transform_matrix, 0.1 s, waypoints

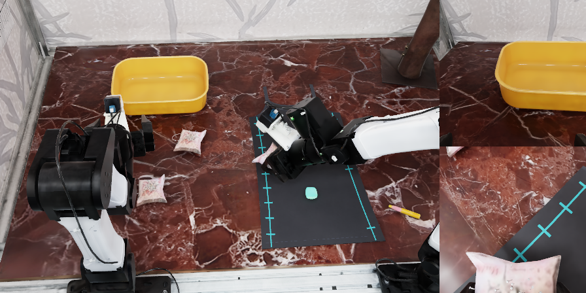R 286 -30 45, 43 45 -78, 73 -69 0, 62. L 363 314 101, 97 8 -23, 8 -100 -1, 93. Camera -315 130 883, 61 -3 -79, -5 -100 0
right matrix: 0.537 0.728 0.426 0.286 0.570 -0.686 0.452 -0.030 0.621 0.000 -0.784 0.045; gripper: 0.062
left matrix: 0.234 0.081 0.969 0.363 0.006 -0.997 0.082 0.314 0.972 -0.013 -0.234 0.101; gripper: 0.093

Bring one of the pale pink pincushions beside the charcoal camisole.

right matrix: 0.372 0.863 0.341 0.257 0.632 -0.505 0.588 0.023 0.680 -0.003 -0.733 0.065; gripper: 0.042
left matrix: 0.234 0.081 0.969 0.363 0.006 -0.997 0.082 0.314 0.972 -0.013 -0.233 0.101
